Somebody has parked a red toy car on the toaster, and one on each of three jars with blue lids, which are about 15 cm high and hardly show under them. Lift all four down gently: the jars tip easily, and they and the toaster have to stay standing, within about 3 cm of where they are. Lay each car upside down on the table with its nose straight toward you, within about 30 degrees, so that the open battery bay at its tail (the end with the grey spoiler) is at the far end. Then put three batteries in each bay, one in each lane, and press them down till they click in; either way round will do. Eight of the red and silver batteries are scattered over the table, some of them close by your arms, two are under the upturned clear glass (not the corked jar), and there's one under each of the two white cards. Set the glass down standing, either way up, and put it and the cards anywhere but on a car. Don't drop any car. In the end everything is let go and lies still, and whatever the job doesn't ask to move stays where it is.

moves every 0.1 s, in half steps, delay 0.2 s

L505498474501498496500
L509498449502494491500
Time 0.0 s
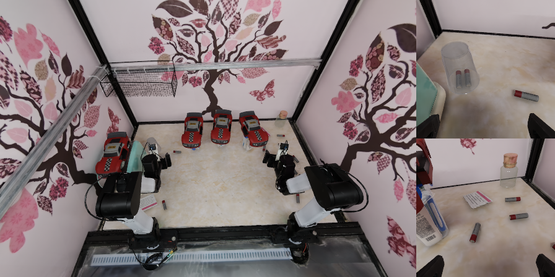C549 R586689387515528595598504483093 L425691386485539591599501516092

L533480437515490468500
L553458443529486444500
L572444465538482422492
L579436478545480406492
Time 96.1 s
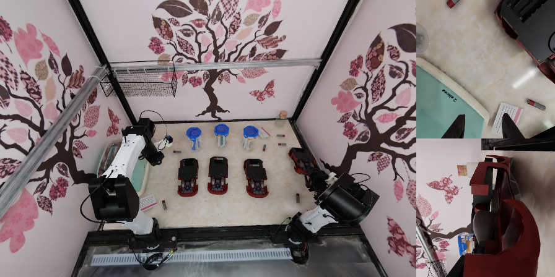C549 R619691361488528595502596472045 L432672363499599517573512433039

R497512497498500500519
R501512494502500498519
R500522490501500496528
R503524487505500493518
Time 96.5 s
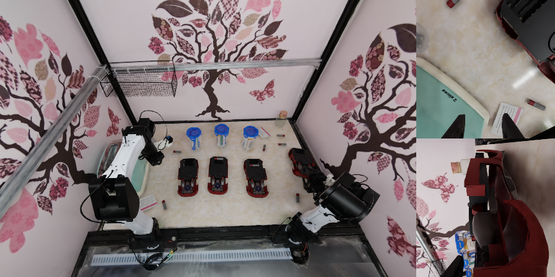C549 R617694360486530594499595470058 L432672363499599517573512433039

R503526487503500495521
R505526487502502498512
R505510493503500495506
R505502497503500493500
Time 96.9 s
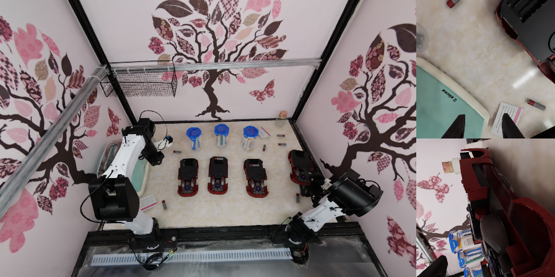C549 R616700357485531594496595468088 L432672363499599517573512433039

R504498499503500495500
hold
hold
R502504500
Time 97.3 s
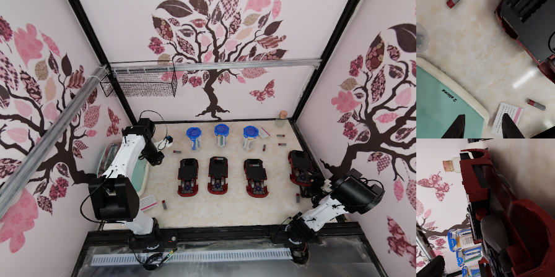C549 R617701357485530594498595470091 L432672363499599517573512433039

R502504500
R502504500
hold
hold
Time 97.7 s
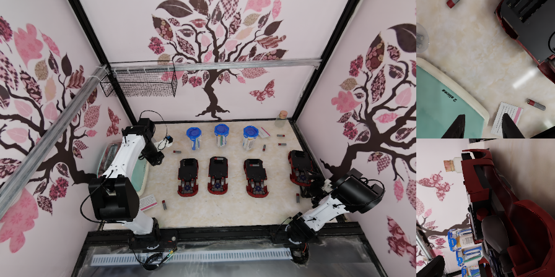C549 R617701357485529594499595470091 L432672363499599517573512433039

hold
hold
R493506479495498505500
R483508459494494510500
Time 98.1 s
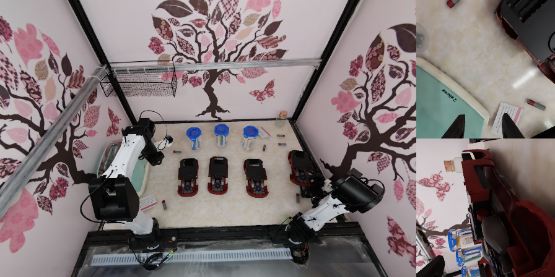C549 R617701357486529595499595470091 L432672363499599517573512433039

R481498443496492509500
R476488438499490506500
R476480440501488506500
R477476444501488504500
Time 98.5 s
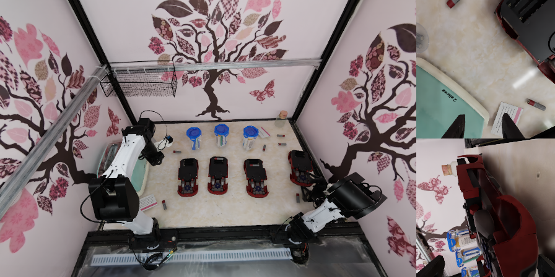C549 R618701351488532594497595468091 L432672363499599517573512433039

R475472450502488508500
R469468454505490511500
R465444465505492513500
R468422474505492513500
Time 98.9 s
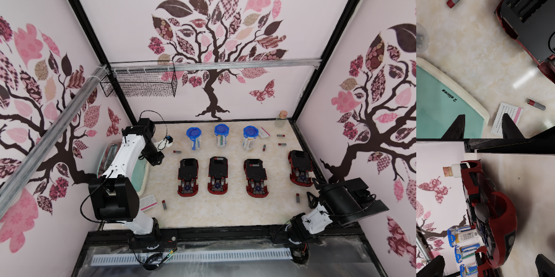C549 R621699342489534593499594466091 L432672363499599517573512433039

R470412484500486500500
R478410484493482489500
R476456483475470469486
R473502479458458452486
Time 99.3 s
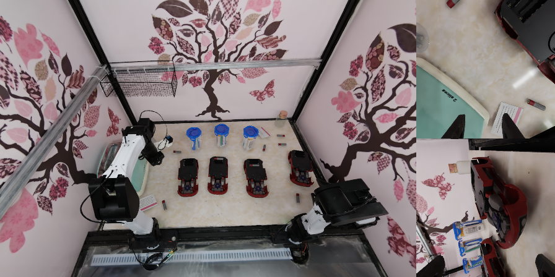C549 R621690338487535593503594465091 L432672363499599517573512433039

R469540478446450442479
R471556480440446435487
R479558478440446432481
R487558476439448428488
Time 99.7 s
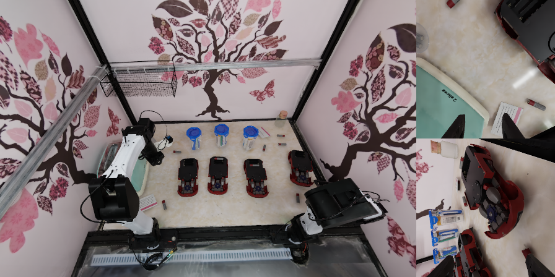C549 R619690336482555582532582452069 L432672363499599517573512433039

R484558473439450430484
R481558469438452432490
R477546468442456433490
R477534468444460435495
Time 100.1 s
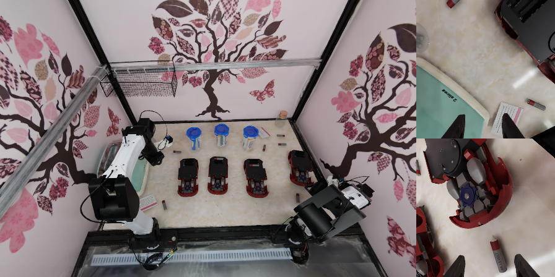C549 R614699334486581557571548449048 L432672363499599517573512433039

R478528476457468444500
R484526483467478454500
R493536489479490470500
R499542496490496482500
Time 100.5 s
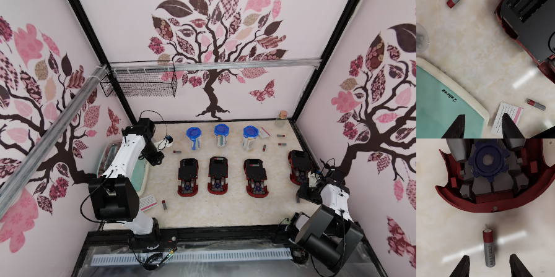C549 R608704332502594534593511466041 L432672363499599517573512433039

R503542497494502491500
R499538496495500497500
R498520500
R499506504
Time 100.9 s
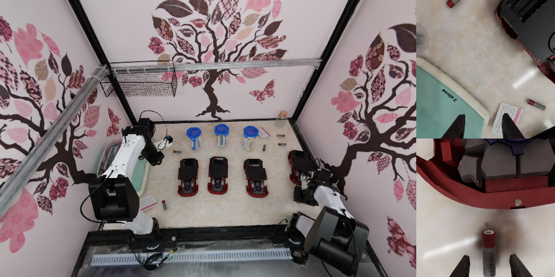C549 R607712331508596526595500470041 L432672363499599517573512433039

R499498504
hold
R495500497
R495500495
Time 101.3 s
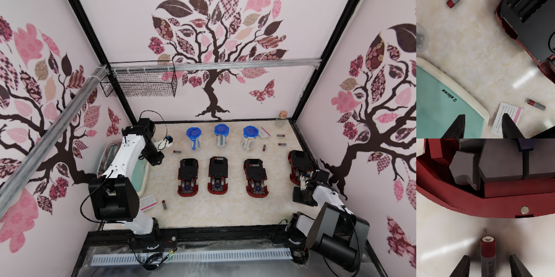C549 R607714331509596527595499470041 L432672363499599517573512433039

R495500495
R497500495
R497500495
R497500497
